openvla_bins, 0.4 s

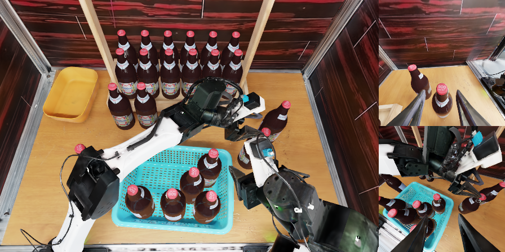R 125 92 579, -38 -41 83, 91 -35 24, 56. L 192 -3 698, 95 20 23, -6 88 -48, 56. Camera 867, 3 -48 -88

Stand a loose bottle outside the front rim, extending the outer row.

122 131 128 130 125 125 153 128 128 128 128 128 128 154
